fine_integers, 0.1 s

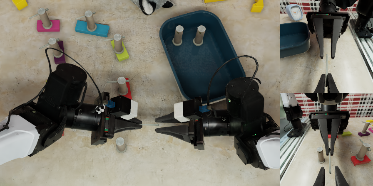R 211 -44 105, 2 98 -21, 100 -2 0, 15. L 213 13 104, -3 -91 -42, -100 3 0, 3. Camera -2 0 853, 36 0 -93, 0 -100 0
21086,-4375,10465,-13749,-13508,-11127,1539,21321,1251,10353,14962,-15387,9515,347

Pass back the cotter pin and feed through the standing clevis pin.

21129,-4364,10480,-13750,-13512,-11143,0,21315,1249,10363,14974,-15388,9510,0
